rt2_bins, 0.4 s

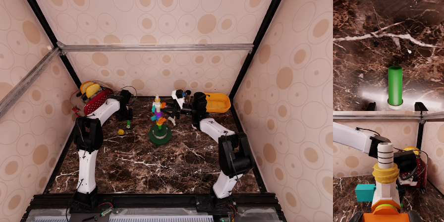R 395 -48 289, 19 98 -1, 98 -19 -2, 45. L 479 200 64, 23 5 -97, 14 -99 -1, 37. Camera -131 -52 878, 64 -1 -77, -1 -100 1

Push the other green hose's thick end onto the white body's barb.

0 128 128 128 128 128 128 157 128 128 128 128 128 128 147
